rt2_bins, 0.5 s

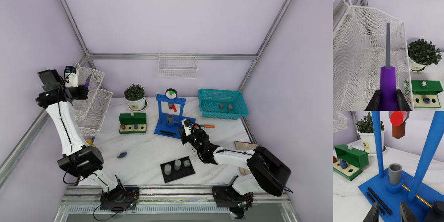R 327 -36 158, 81 52 -26, 54 -84 0, 29. L 413 475 391, 83 3 -55, 3 -100 1, 20. Camera -117 57 869, 63 -1 -77, -1 -100 0

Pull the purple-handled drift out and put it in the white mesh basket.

0 128 128 128 128 128 128 176 139 138 94 123 154 127 255
